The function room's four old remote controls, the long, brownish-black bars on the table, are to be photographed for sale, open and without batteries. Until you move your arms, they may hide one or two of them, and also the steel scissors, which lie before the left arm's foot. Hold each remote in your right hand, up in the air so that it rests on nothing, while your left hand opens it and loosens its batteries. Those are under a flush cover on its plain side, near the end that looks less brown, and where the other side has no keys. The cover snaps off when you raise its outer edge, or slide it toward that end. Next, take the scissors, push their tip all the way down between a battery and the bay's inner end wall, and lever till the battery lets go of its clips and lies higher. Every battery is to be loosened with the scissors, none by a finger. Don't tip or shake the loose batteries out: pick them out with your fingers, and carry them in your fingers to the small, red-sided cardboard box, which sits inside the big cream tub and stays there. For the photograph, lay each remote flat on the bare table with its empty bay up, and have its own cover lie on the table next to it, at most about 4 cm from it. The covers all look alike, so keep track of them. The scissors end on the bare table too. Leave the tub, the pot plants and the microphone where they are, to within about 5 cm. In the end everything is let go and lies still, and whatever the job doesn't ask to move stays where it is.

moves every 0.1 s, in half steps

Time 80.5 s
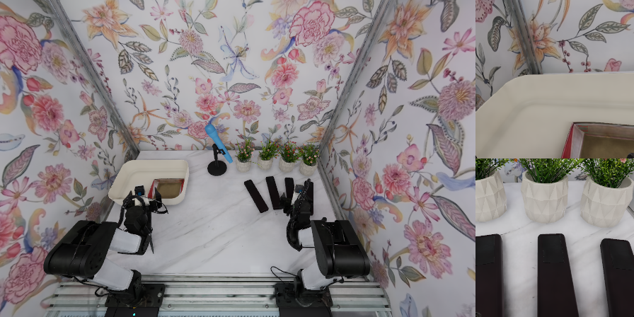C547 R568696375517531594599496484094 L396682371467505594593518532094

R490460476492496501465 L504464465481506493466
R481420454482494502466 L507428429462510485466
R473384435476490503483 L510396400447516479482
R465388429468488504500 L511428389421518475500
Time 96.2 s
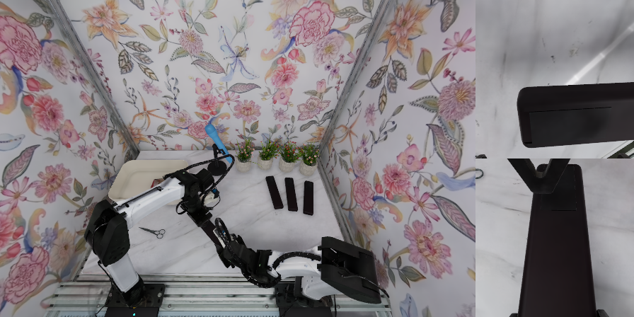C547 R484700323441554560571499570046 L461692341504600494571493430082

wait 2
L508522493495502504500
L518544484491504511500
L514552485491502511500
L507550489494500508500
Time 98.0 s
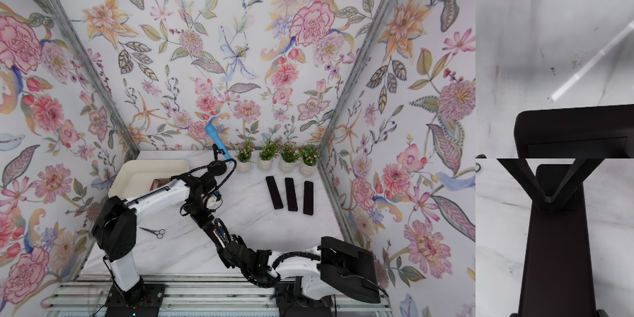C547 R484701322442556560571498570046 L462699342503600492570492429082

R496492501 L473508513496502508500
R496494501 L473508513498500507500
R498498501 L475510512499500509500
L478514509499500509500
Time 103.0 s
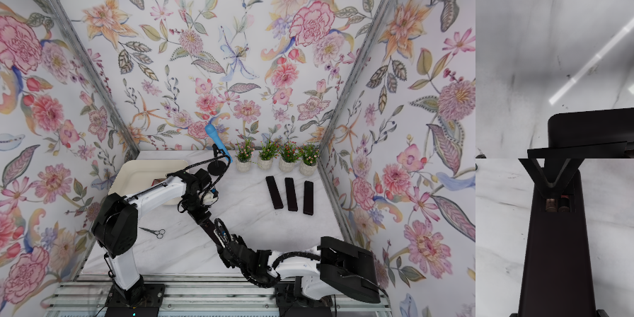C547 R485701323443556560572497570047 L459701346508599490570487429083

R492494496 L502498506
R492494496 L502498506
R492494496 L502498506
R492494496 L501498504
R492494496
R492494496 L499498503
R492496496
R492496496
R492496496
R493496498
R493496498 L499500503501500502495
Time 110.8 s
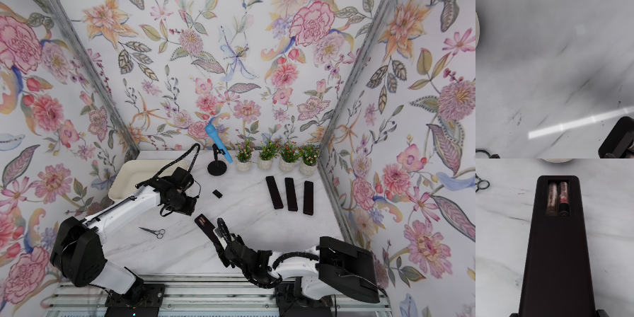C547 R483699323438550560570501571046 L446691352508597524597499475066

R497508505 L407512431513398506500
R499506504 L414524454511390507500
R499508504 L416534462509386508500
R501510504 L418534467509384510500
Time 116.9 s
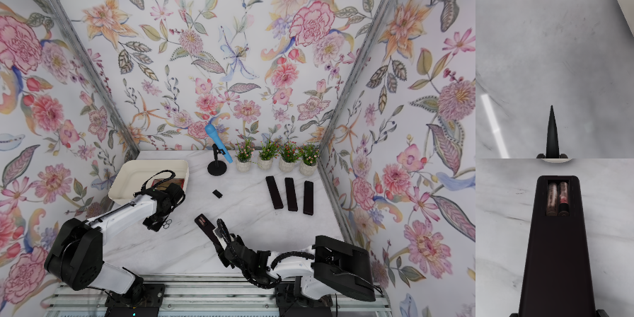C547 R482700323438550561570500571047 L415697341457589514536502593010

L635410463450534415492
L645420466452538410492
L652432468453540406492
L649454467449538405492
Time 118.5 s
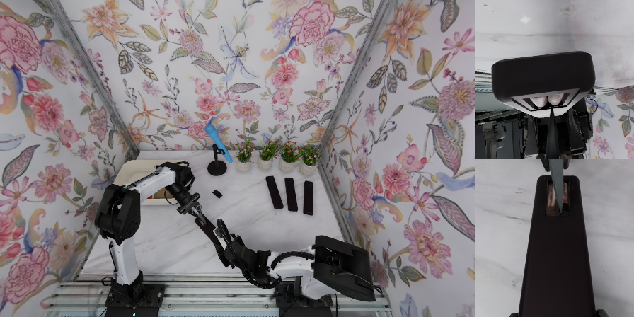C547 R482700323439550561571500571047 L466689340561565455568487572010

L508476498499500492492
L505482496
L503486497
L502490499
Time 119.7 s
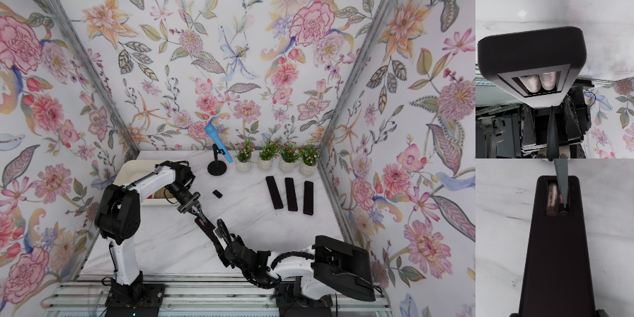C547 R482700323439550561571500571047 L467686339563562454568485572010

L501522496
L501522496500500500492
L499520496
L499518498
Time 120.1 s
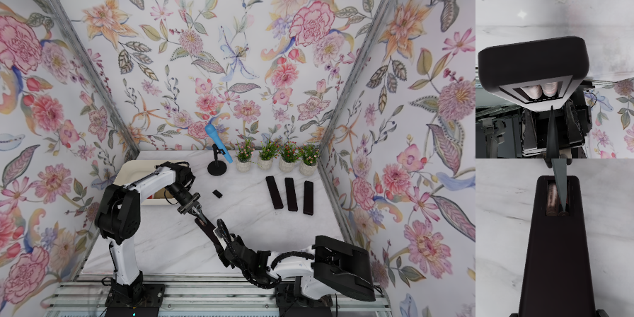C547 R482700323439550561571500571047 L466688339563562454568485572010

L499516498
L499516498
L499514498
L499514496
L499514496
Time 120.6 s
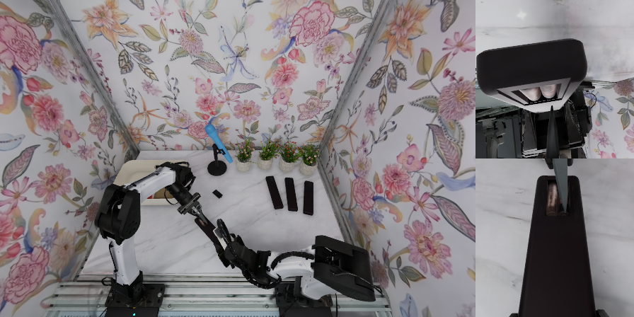C547 R482700323439550561571500571047 L467688339563563454568484572010

L499514496
L499512498
L500508500
L500506500
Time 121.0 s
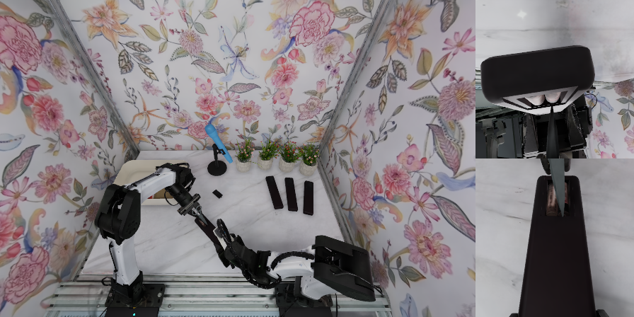C547 R483700323439550561570500571047 L466689339563562454568485572010

L500504500
hold
R498496501
R498496501
R498496501
R498496501
R498496501
hold
R498496501
R498496501 L498504501
L497504503
R498496501 L494506506
L493510511501502504492
R499496503 L494512513509502508492
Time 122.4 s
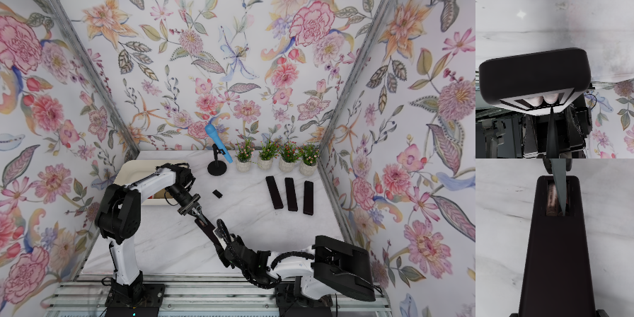C547 R483700323439550561570500571047 L466689339563562454567484572010

R499496503 L494512514514502512492
R499496503 L498506513523502520492
R498496501 L501502510530502528492
R498496501 L504494501533500530492
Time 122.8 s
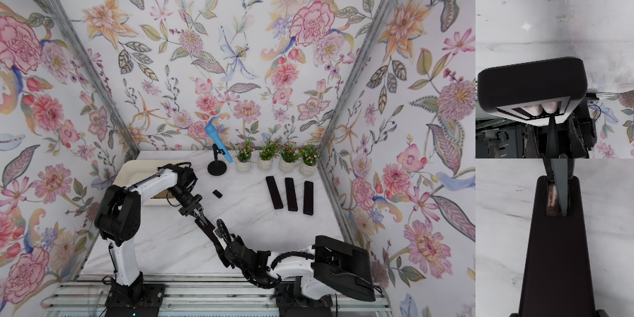C547 R483700323439550561570500571047 L467691339558570457570485570010

R498496501 L505488494530496528492
L503490495521494521492
L500490500512494513492
L499492503506494506492
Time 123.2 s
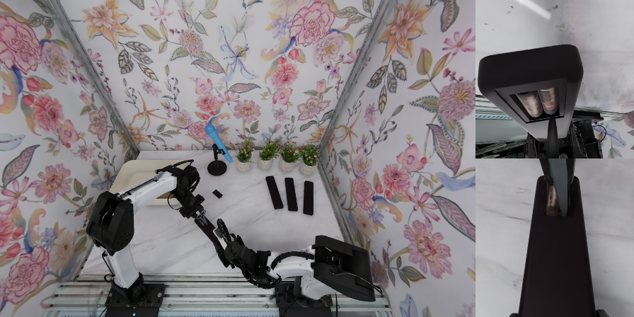C547 R482700323438550561570500571047 L468691338551579465571485569010

L499492503503496503492
L499490503
L499490503
L499490503
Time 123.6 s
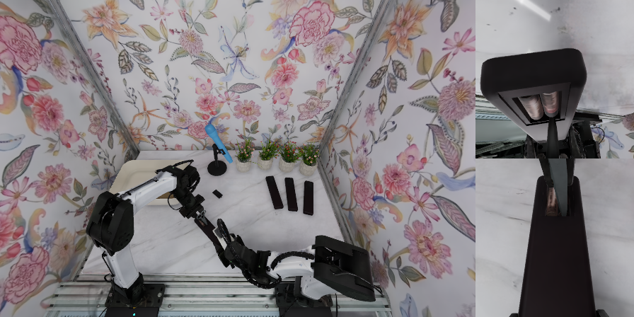C547 R482700323438549561570500571047 L468691338550579465570486570010

L501490502
L501492502
L501496502
hold
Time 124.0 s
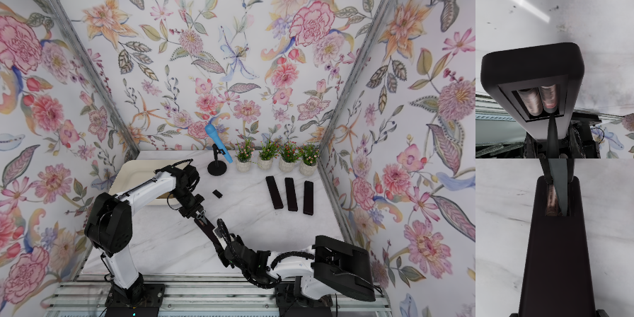C547 R482700323438549561570500571047 L468690338550580466570485570010

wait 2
L500506500
L497514497
L497514497
L497514497
L503508495509502510492
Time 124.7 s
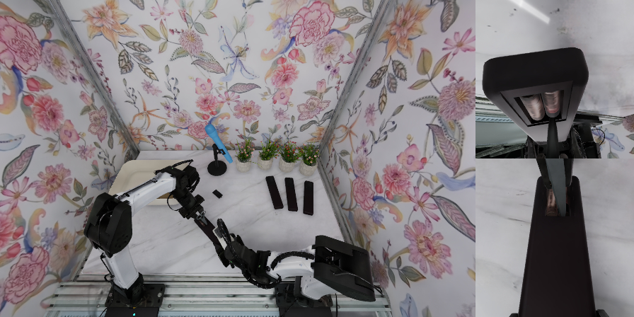C547 R482700323438549561570500571047 L467691338550580467570485570010

L504508492518502517492
L504506492525500526492
L504506492527498527492
L504508492526498529492
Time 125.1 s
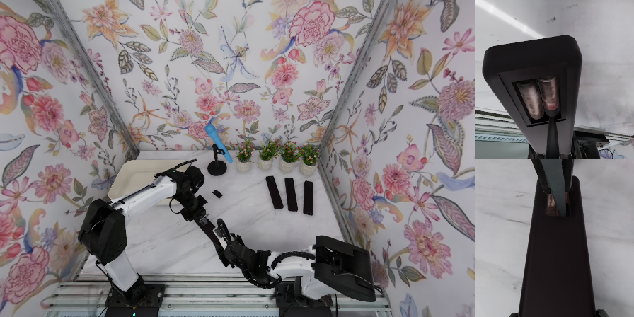C547 R482699324438549562571500571047 L469690337542588476573484567010

R500506500 L504510492526498529492
R500506500 L502512493521498525492
R499506498 L500512494516496518492
R499504498 L499512496511496515492
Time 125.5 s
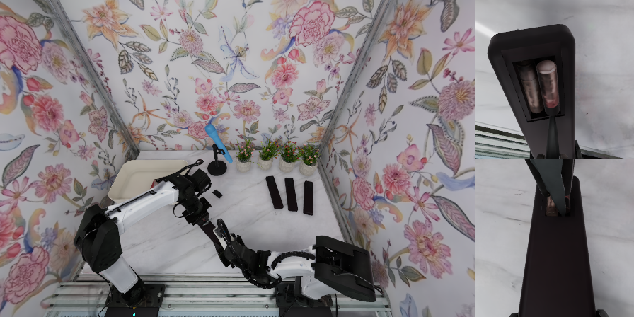C547 R483700324439549562571500571047 L470690336529595489575484564010

L497512497509496514492
L497512499508498512492
L497510499510498512492
L499510498510498512492
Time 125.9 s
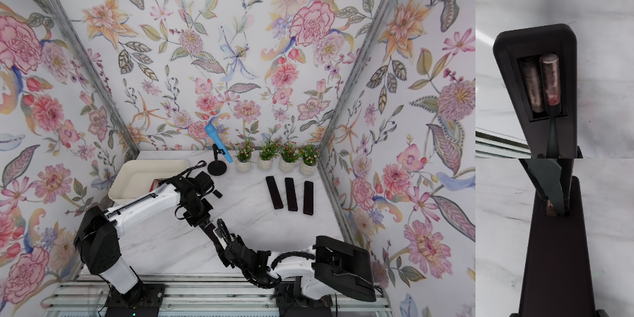C547 R483700324439550562571499571047 L470690336524597494575486564010

L499510498510498512492
L497510499507498508492
L496510501504498505492
L495508504491498492492
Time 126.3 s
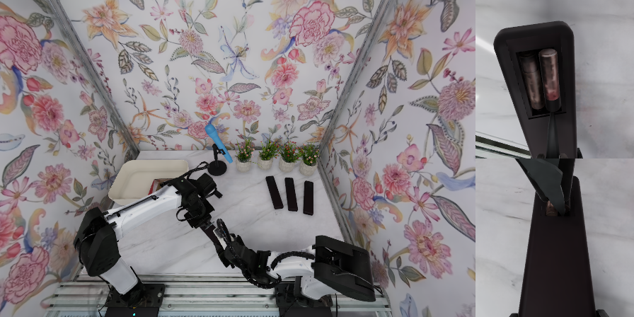C547 R483700323439550561571499571047 L471691335521598497576486564010

L492506507479500481492
L491504505470500472492
L491504505464504465492
L494508502461506464492
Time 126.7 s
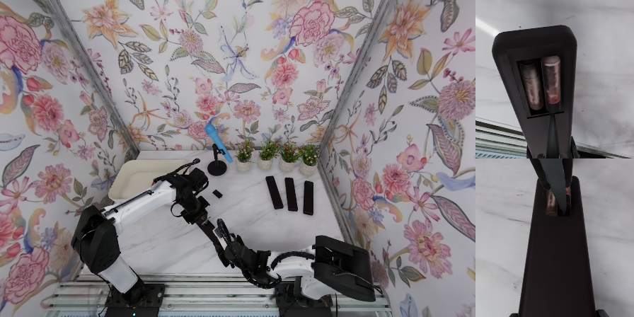C547 R482700323438549561570500571047 L469689337535593486571484568010

L498510501459508463492
L502496499471508474492
L504480499482508483492
L506468498491508490492
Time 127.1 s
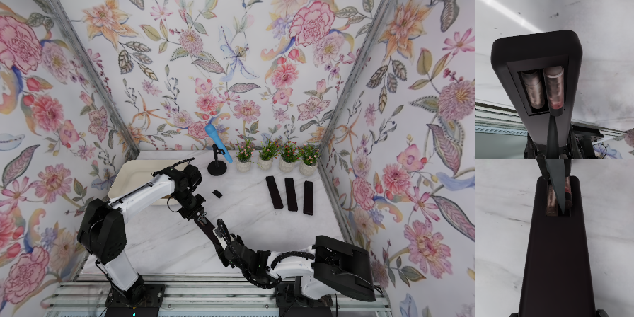C547 R482700323438549561570500571047 L468688338544586475570485570010

L505466496492506494492
L493480490484504490492
L481492481479504488492
L481506485467504477492
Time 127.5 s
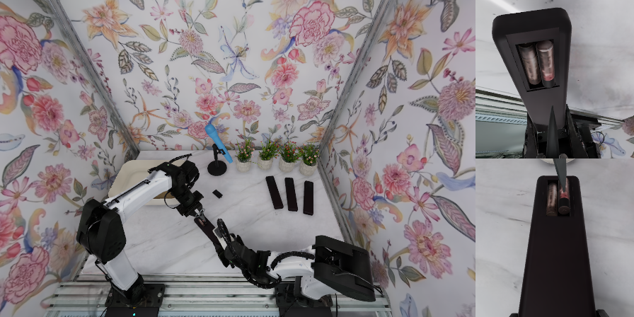C547 R482700323438549561570500571047 L466683338548583472570483569010

L488512489461504468492
L495522491457506463492
L501524491456506461492
L507510489469504468492
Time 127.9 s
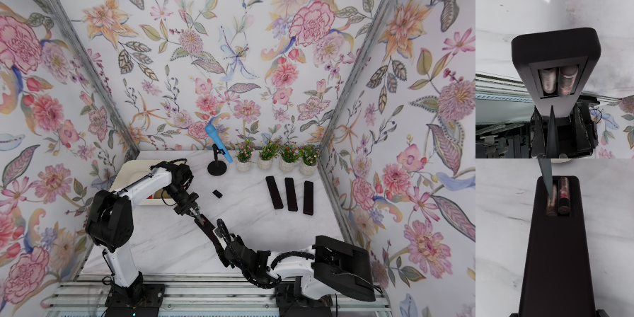C547 R482700323438550561570500571047 L464687338557571458569487571010

L510500491480504477492
L512492490488502483492
L508494493490500488492
L507498496489500491492
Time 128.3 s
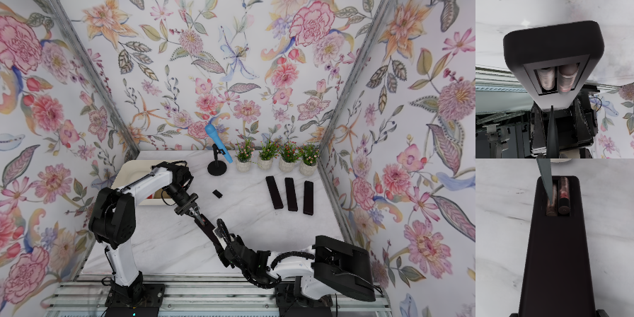C547 R482700323438550561570500571047 L464686337560566456569484571010

L505500494489500493492
L503502497490500495492
L501502497493498498492
hold
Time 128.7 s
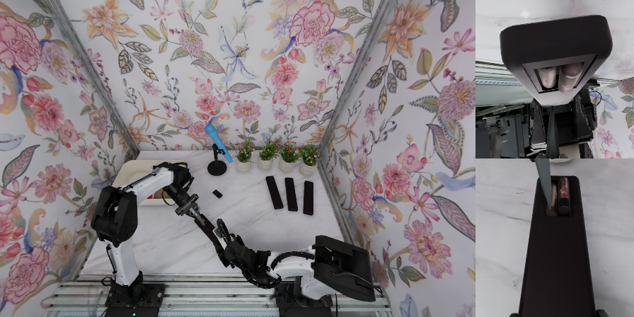C547 R482700323438550561570500571047 L465686337562563453569485571010

hold
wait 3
L499510503500498500492
L497518503
L497522503
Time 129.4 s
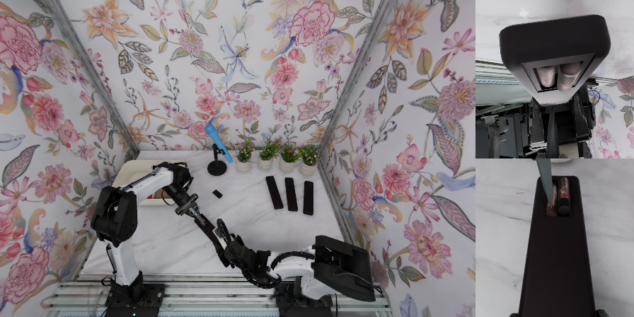C547 R482700323438550561570500571047 L465686337563562453568485572010

L497526499
L499524498
L501522497
L500518500
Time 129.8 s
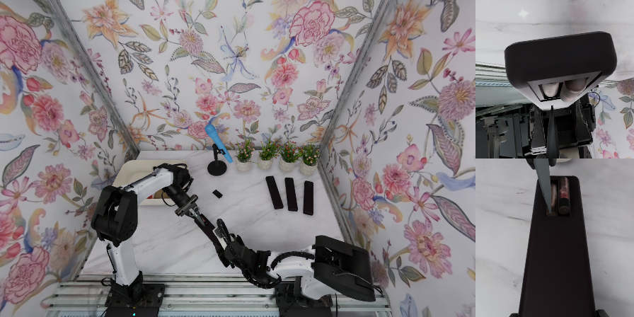C547 R482700323438550561570500571047 L464688337563562453568485572010

L500516500
L500514500
L499514498
L499512498
L499512498
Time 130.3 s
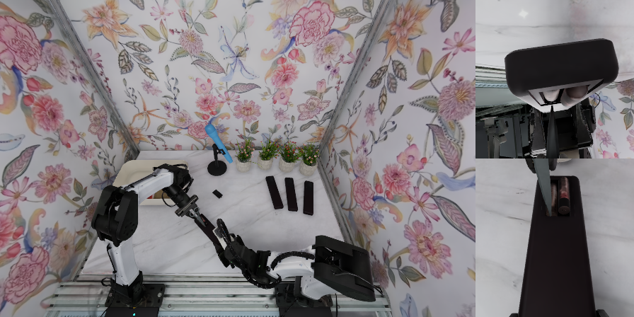C547 R482700323438550561570500571047 L464689337563562453568485572010

L500510500
L500506500
L500506500
L498504501
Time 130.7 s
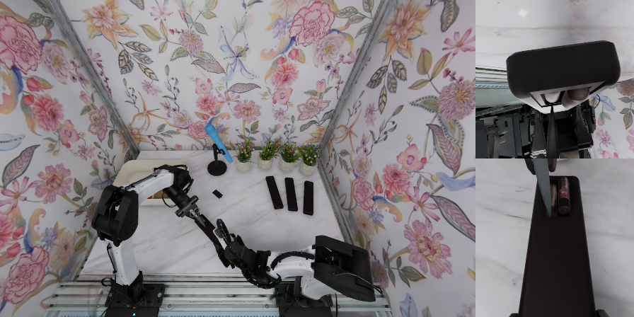C547 R483700323439550561570500571047 L465689337563562453568485572010

hold
R498496501
R498496501
R498496501
R498496501
L498502501
L497502503
L494506506503500501492
R498496501 L493508511505502503492
R498496501 L494510513511502507492
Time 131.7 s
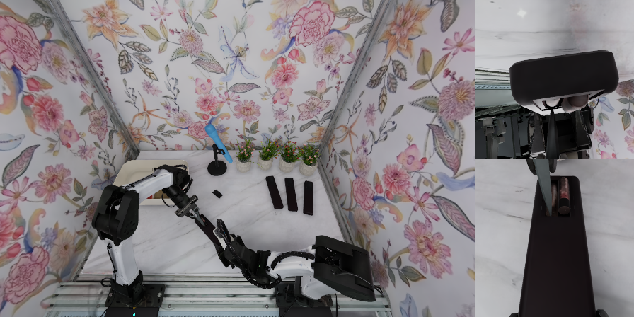C547 R483700323439550561570500571047 L464690338564562454567485573010

L497508511517504514492
L501504508526504521492
L504502507534502527492
L504496501537500530492
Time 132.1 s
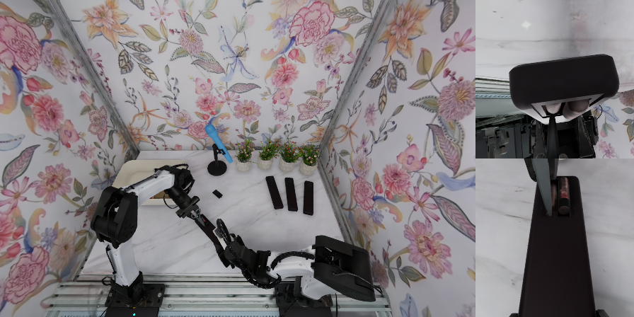C547 R483700323439550561570499571047 L465691337560567456569486571010

L508488493533498530492
L506488498524496522492
L503488501514496512492
L501488502508496506492
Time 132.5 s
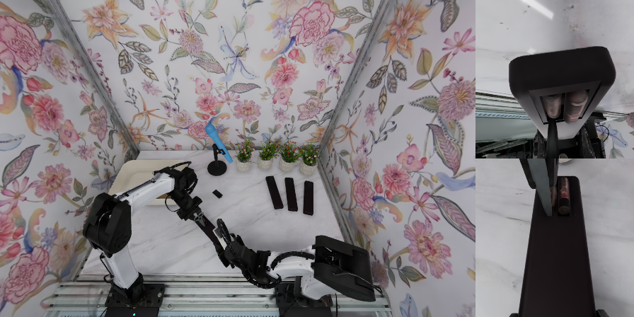C547 R482700323438550561571500571047 L466691336551578464571486569010

L502488499507498502492
L502488499507498502492
L500488500509500501492
L501488502507500502492
